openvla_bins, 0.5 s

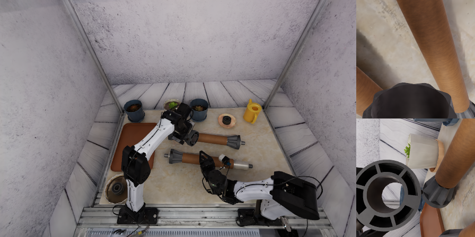R 128 198 818, -27 -64 72, 21 69 69, 44. L 50 94 882, 33 39 86, 51 -84 19, 79. Camera 924, -5 -65 -76

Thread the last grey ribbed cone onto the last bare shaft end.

119 100 155 128 126 122 129 128 128 128 128 128 128 183
